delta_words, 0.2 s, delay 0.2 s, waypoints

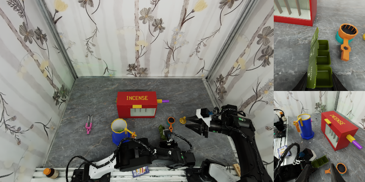R 269 642 321, -88 35 31, 34 0 94, 35. L 183 861 317, -8 54 84, 99 -7 13, 39. Camera 891, 1 77 63, 100 -1 0

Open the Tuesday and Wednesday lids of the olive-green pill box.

R right 0 tipaway 0 open 1 L left 14 down 14 away 3 tipaway 2 tipleft 4 close 5
